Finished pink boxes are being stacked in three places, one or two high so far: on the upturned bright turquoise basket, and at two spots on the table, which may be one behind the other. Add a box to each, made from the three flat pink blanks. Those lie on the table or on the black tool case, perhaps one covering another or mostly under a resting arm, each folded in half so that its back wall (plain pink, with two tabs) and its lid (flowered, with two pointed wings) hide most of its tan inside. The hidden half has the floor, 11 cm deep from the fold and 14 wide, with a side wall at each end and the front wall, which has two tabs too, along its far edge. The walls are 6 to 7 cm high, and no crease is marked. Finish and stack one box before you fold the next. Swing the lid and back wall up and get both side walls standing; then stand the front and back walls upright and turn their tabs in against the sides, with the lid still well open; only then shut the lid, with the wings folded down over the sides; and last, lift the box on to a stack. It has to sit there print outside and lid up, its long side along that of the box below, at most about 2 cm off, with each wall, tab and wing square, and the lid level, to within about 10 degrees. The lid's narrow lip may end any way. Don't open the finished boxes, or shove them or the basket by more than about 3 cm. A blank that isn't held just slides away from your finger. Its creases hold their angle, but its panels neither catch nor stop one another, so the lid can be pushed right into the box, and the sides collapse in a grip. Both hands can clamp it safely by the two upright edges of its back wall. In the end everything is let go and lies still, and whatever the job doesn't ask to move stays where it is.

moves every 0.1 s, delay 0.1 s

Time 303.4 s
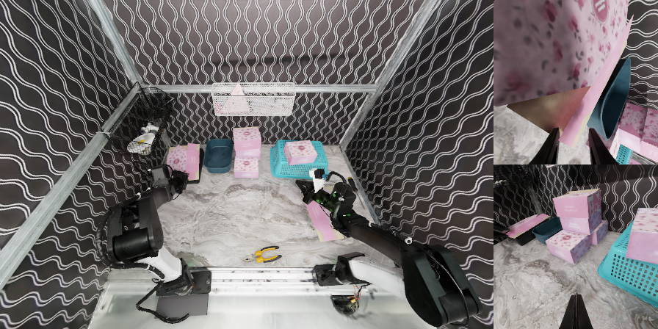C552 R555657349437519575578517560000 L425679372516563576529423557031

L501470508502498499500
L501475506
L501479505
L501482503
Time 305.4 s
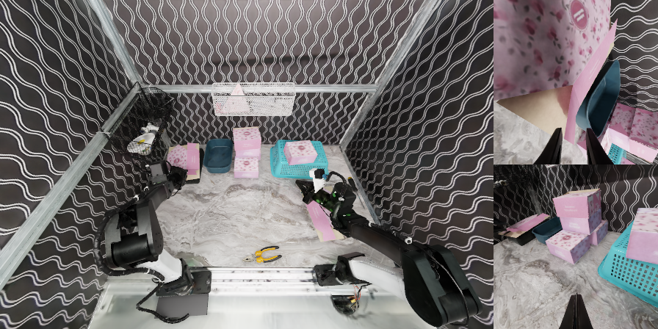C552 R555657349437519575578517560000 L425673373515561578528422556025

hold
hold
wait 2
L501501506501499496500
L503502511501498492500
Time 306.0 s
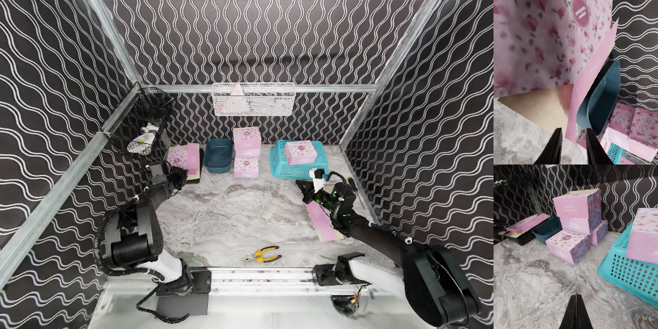C552 R555657349437519575578517560000 L425673373515561578527421556025

L504505515502497488500
L503509517502497486500
L502508515502498489500
L500505510501499498483
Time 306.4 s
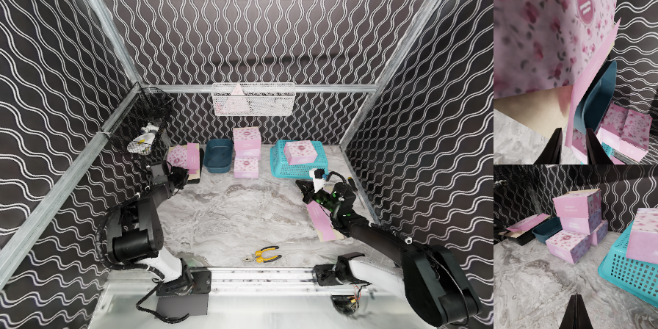C552 R555657349437519575578517560000 L426674375519558579517419556025

L499503505500499506483
L500501505499500507492
L501499505499500506500
L502499505500500504494
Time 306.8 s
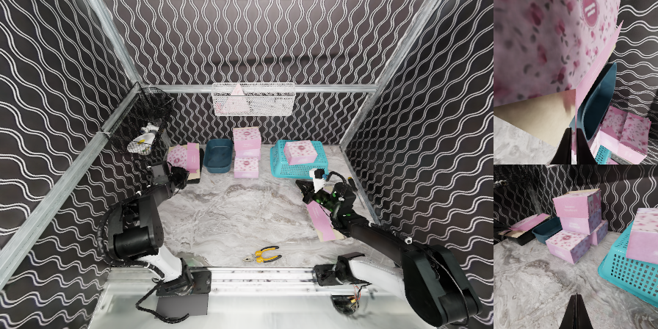C552 R555657349437519575578517560000 L426675376518558579516419556007

L502498504500500504494
L501499504499500503500
L502501502498501503500
L502501502498501503500
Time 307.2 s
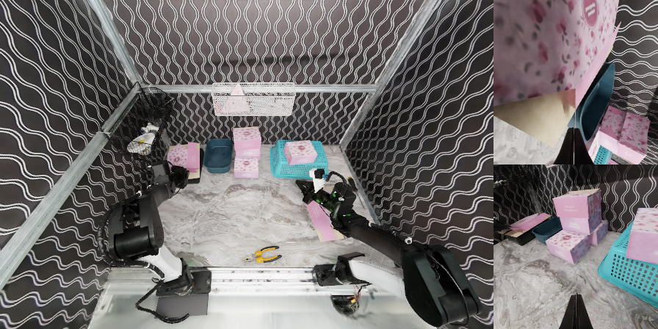C552 R555657349437519575578517560000 L426674376518557580516418555003

L503499502497500507499
L504496502496500511499
L503497501497500510499
L501499499497500507499
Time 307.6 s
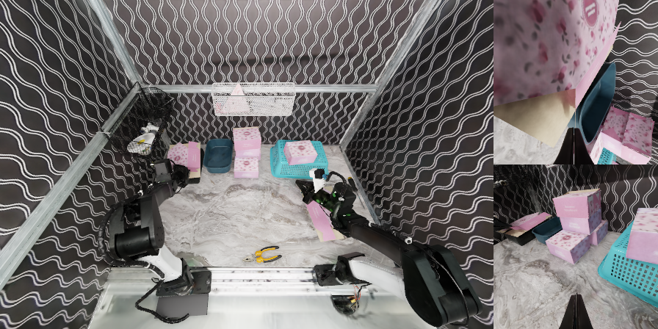C552 R555657349437519575578517560000 L427674377515559580521420556002

L498500498498500504499
L497500498
L498500498
L498501498
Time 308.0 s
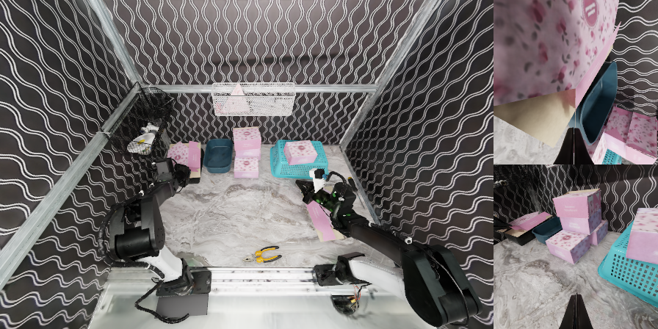C552 R555657349437519575578517560000 L428673377514560579524421556002

L498501498
L499501499
L499501499
L499502499
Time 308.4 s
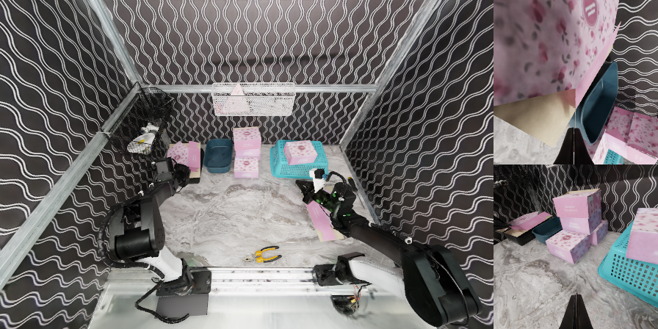C552 R555657349437519575578517560000 L427673377513560579525421556002

L499502499
L499502499
L499502499
L499502499
L499502499
L499502499
L500502499
L500502499
hold
L499502499
L500502499
hold
L500502499
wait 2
L500499499498500507499
L500496498497499515499
L503493499496499522499
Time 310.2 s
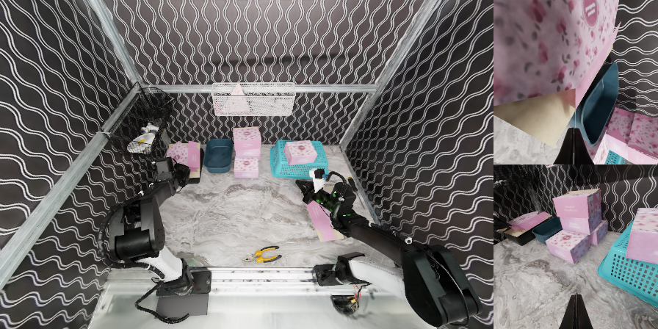C552 R555657349437519575578517560000 L427673377511561579527422557002

L505491500495500526499
L505490502494500528499
L506490502494500528499
L506491502494500529499
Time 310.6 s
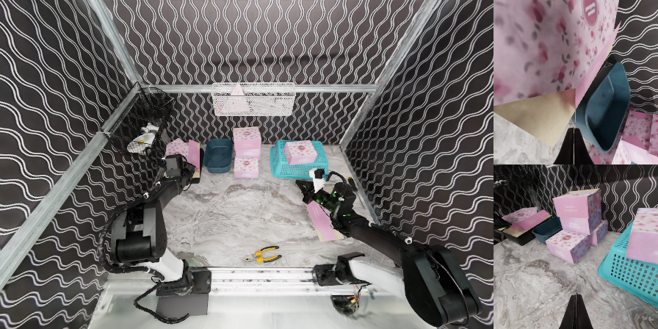C552 R555657349437519575578517560000 L431671377493565576547435560002

L507491502494500529499
L507492503494500529499
L507492504494500528499
L507494506495500528499
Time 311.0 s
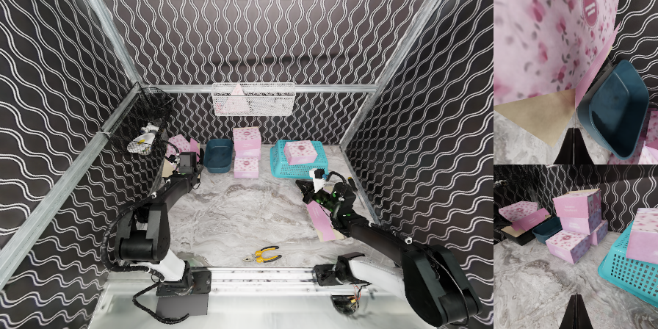C552 R555657349437519575578517560000 L434669377477565573561452562002

L508495508496500528499
L509496506496501529499
L509496503496500529499
L510496497496500529499
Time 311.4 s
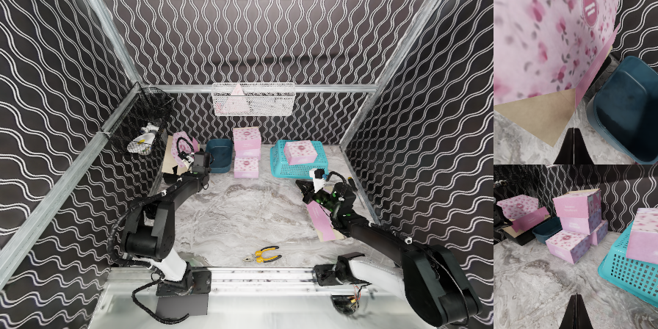C552 R555657349437519575578517560000 L438669376460560570573474564002

L511496491496500528499
L510495488498500522499
L508495488500499516499
L506493491502499510499
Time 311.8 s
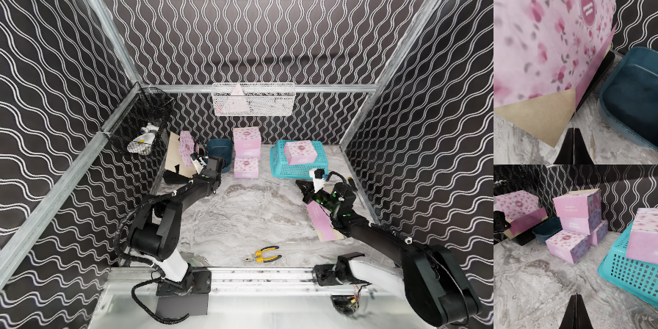C552 R555657349437519575578517560000 L442669372447551567577498563002

L506491493502500506499
L506490495503500504499
L506489495503501502499
L507489496504501502499
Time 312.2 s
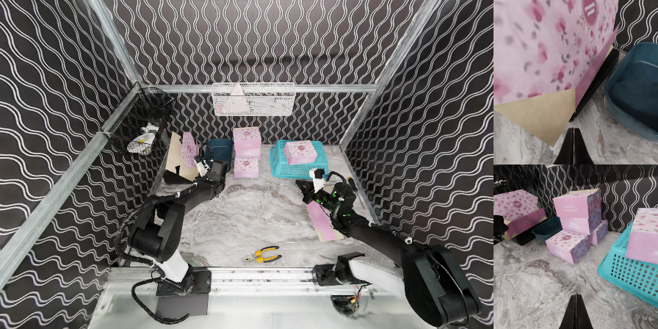C552 R555657349437519575578517560000 L444669368442548566577505564002

L507489496504501502499
L507489497504501501499
L505490499504501500499
L503491501504500499499
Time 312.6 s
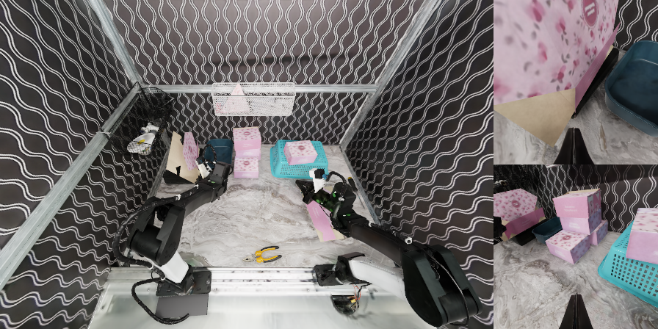C552 R555657349437519575578517560000 L445668366441546566577508563002

L503492502504500499499
L503492503504500499499
L504492504504501498499
L504492504504501498499
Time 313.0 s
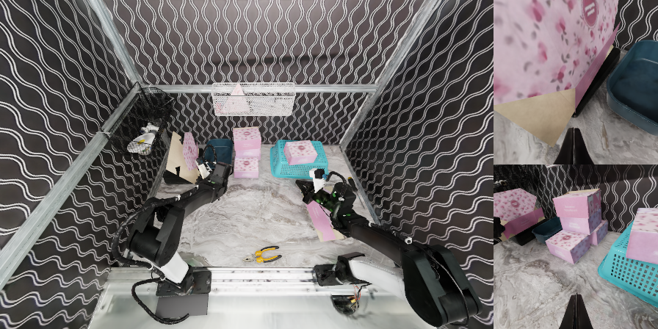C552 R555657349437519575578517560000 L445668365440546566577509564002

L504492504504501498499
L503493504504501498499
L503495504504501498499
L502497503
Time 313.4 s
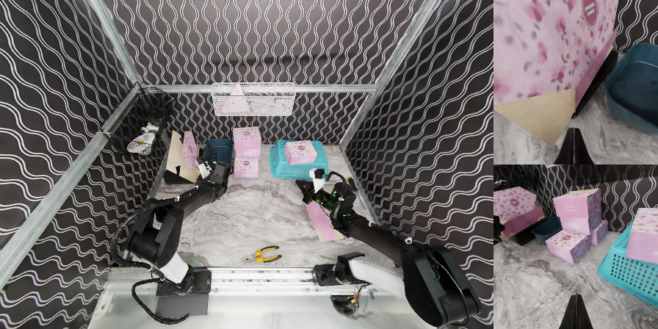C552 R555657349437519575578517560000 L445667366441545567577507564002

L501499502
hold
L500502500
L500502499
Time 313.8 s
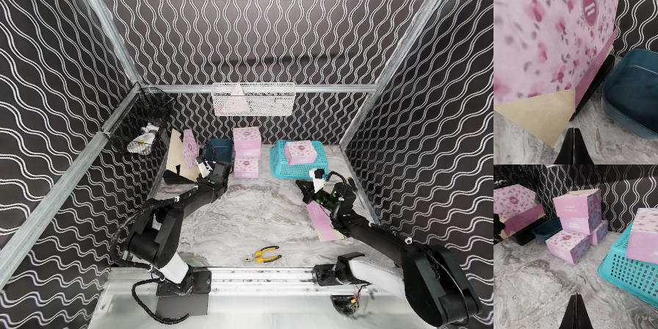C552 R555657349437519575578517560000 L446665367441544568577504564002

L500503499
L500503499
hold
hold
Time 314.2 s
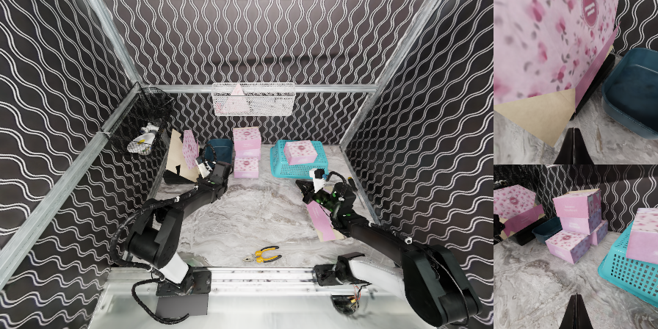C552 R555657349437519575578517560000 L446666366441544568577505564002

hold
hold
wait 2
L506497487499504500499
L513494474500508500499
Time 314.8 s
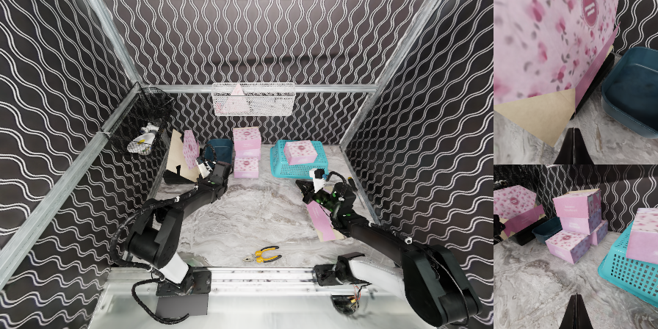C552 R555657349437519575578517560000 L446666366442544568578505563002

L519490464500512500499
L517490474501510500499
L517494475500511500499
L518502472498512501499
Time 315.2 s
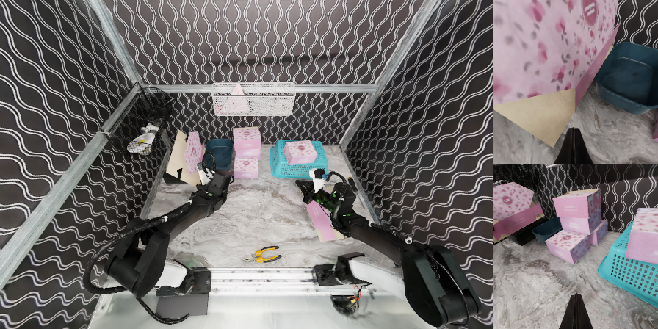C552 R555657349437519575578517560000 L450662356450543575584503554002

L522505464497515502499
L519502475499512501499
L519501475499513501499
L520504473498515501499
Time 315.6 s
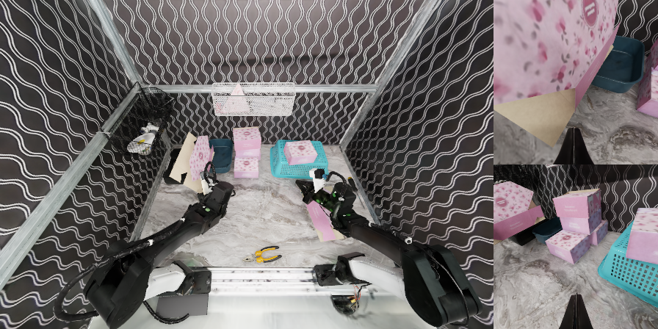C552 R555657349437519575578517560000 L457662345462543582591503541002

L521506471498516502499
L527503470498519501499
L529504471498521502499
L522506479497516503499
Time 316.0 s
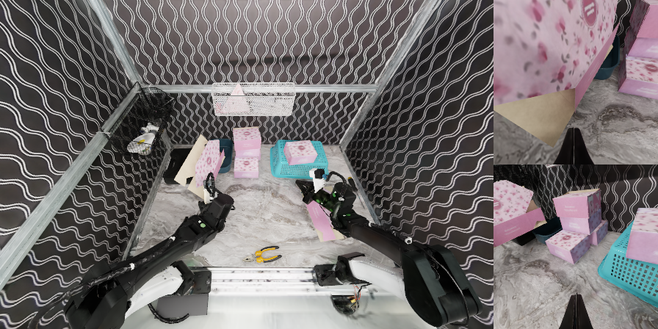C552 R555657349437519575578517560000 L463662336477542588597502525002

L522506484497518503499
L525505487496520503499
L528504489497525503499
L531501493498528502499
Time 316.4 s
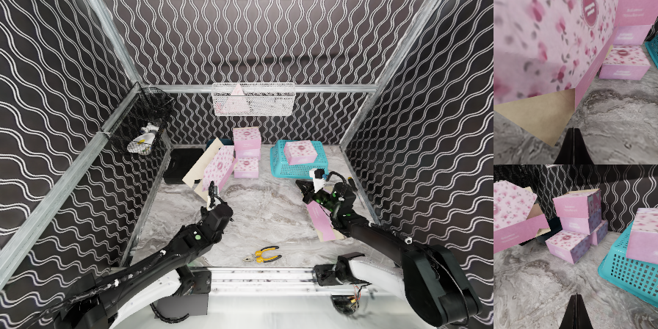C552 R555657349437519575578517560000 L470662330493543590600503506002

L527502498499529502499
L525502500499530501499
L519504502500530501499
L518506502500532500499
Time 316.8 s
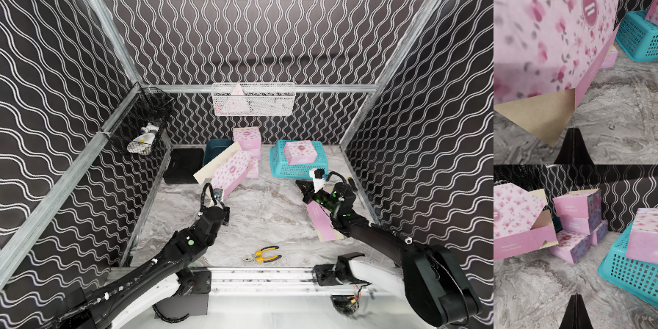C552 R555657349437519575578517560000 L475664328518545587597505478002

L515514502501534499499
L513520501501535499499
L512526499502537498499
L514528497503539497499
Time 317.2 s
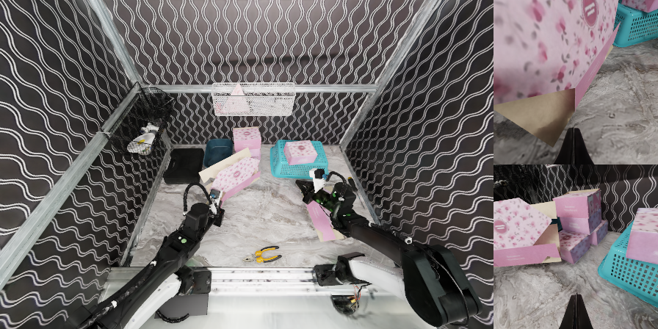C552 R555657349437519575578517560000 L472671330534548581591505459002

L515529494503539495499
L515528490503539494499
L517511492506531494499
R498510495493500502500 L515505490502529494499
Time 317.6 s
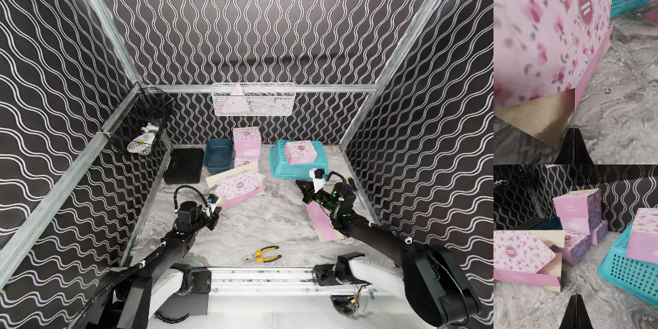C552 R555657349437519575578517560000 L470685329555552565577499436002

R497520491485501503500 L512509485495527494499
R495524488478501504500 L508506489487525494499
R493524485474501505500 L507504491481524495499
R493519486473501505500 L509503489476523496499
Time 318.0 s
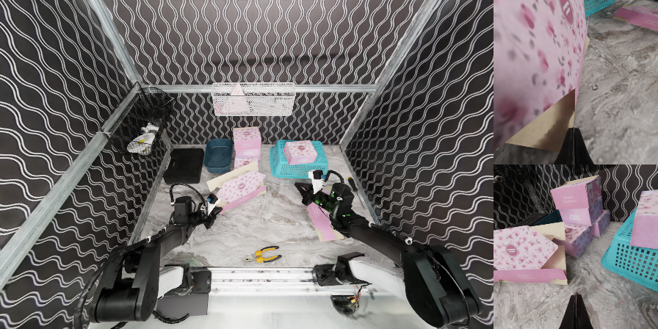C552 R554662347437526573577527558000 L472686329570551550560495420002

R493514487473502506500 L509505487471521496499
R493511489473502506500 L509507484468519497499
R493513487472502506500 L508510482465517499499
R492514486472501505500 L507512480463515500499
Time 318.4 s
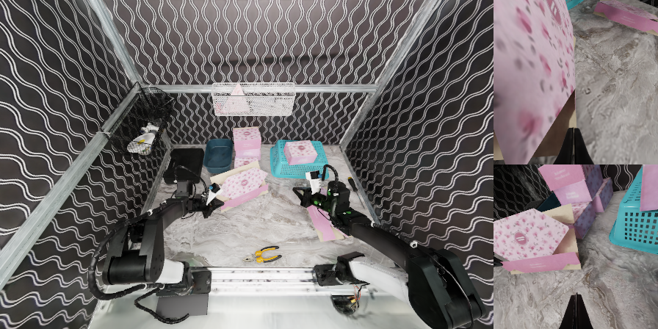C552 R552666345437540566577544547000 L473682334578557528544483412002

R491514485472501505500 L507514479460512502499
R490516484471500506500 L508516478458509504499
R490516483471500506500 L508516478457507505499
R490516483470500507500 L505517480457504507499
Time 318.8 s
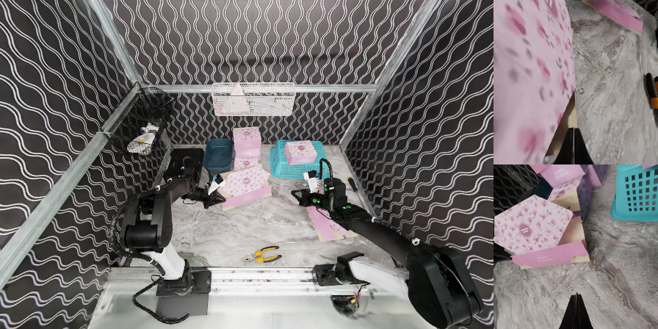C552 R551670342436552557575558532000 L475682338579562505535462414003

R489514483471499507500 L503515483458502507499
R488513483471499507500 L503511487459500506499
R489512483472499507500 L503508491460499506499
R491507486479499505500 L503505489468499504499
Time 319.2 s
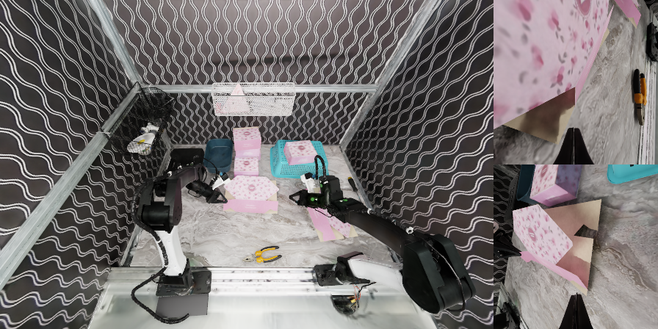C552 R549676339433562541572569511000 L476687339572566481537439430002

R491506486481499505500 L503505487469499503499
R492504487483499505500 L503505486471499503499
R491505488482499505500 L503506490471498503499
R492503490486499505500 L503505489475498502499
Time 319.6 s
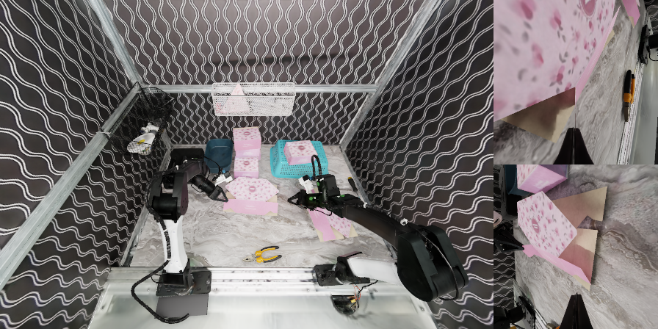C552 R548678337432565533569572501000 L476688340570565471539430440002

R493503492485499505500 L503505489480499502499
R493503492484499505500 L503505491483499501499
R493504494482499505500 L503506494485499501499
R494502494486499505500 L502506493487499501499
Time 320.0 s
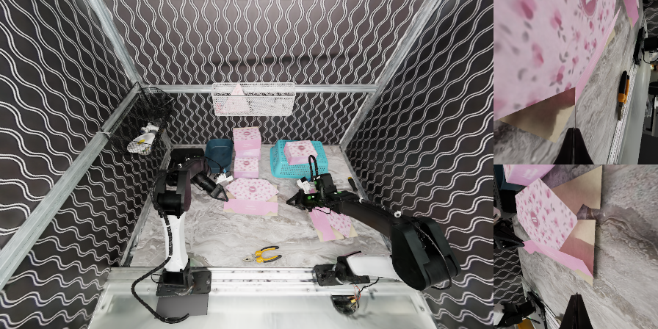C552 R546680336430567525567574491000 L477689341570563465540426446002

R495499493490499504500 L502505492488499501499
R497497494494499503500 L502505492489499500499
R498496495496499503500 L502505492489499500499
R498496496497499502500 L502505492489499500499
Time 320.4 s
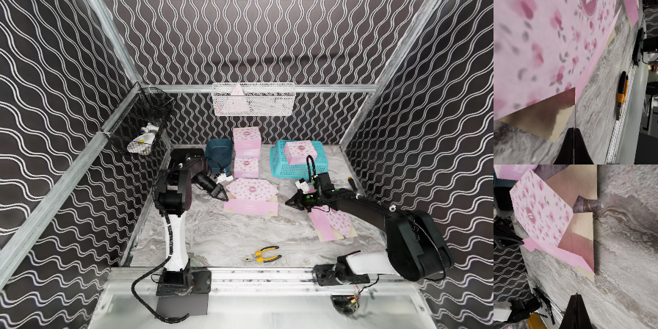C552 R545681335429567520566574485000 L477689341569563464541425448002

R498496497497499502500 L502505492489499500499
R498496498498499502500 L502504491490500500499
R498497499 L502503492493500500499
L501502494496500501499
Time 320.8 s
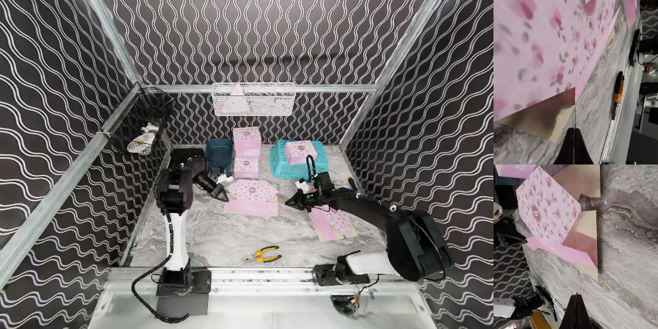C552 R545680334427566518565575484000 L477690340570560461541422454002

L500501497
hold
hold
hold
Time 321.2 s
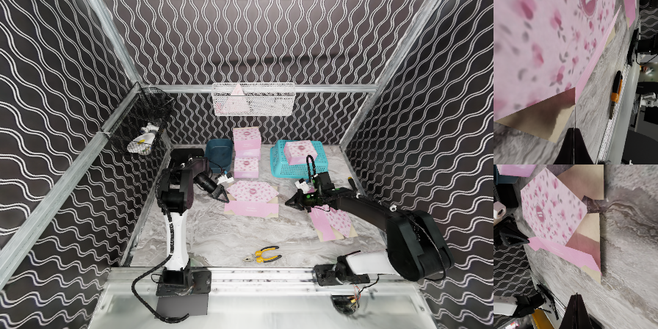C552 R544680334427566517564575484000 L478690339570559459542421455002

hold
hold
hold
hold
hold
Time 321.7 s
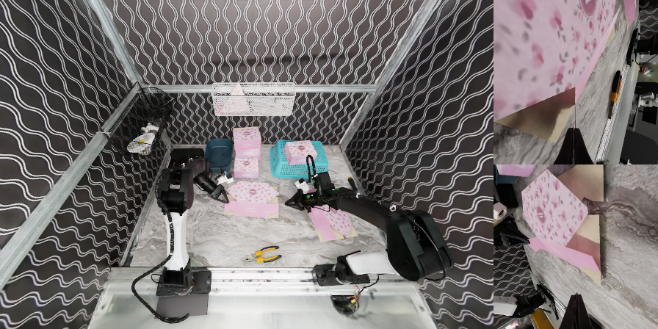C552 R544680334427566517564575484000 L478690338570559459542420456002

hold
R493507512500496502500 L500501502499499503499
R486514523500492503500 L501503503497497506499
R486512522501492504500 L501503503497497506499
R486513523505490505500 L502501503499498505499
R485514524506488507500 L502500503501499503499
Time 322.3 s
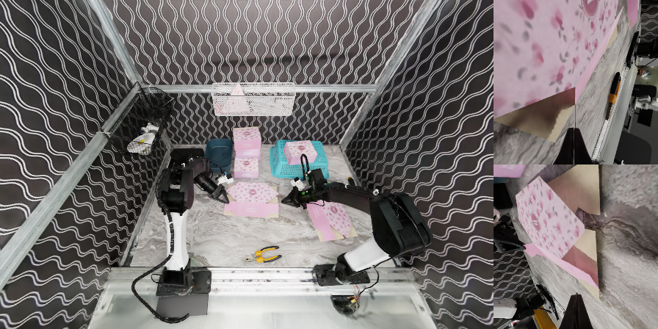C552 R542686339425566511564575483000 L478690338569559458546420461002

R487511521506489506500 L502500504503500502499
R490518516505492506500 L501500504503501502499
R491521509505495505500 L501500504504501501499
R492522505505497504500 L501499505512501501499
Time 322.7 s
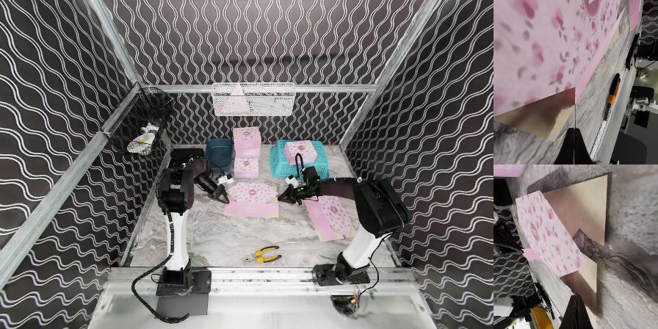C552 R538692345422562506561578489000 L478690338569559458547420464002

R494521500504498503500 L501498507520501500499
R496512496504498503500 L501496504528502500499
R497510494502498502500 L500494504532502500499
R498508493 L500494503533501500499
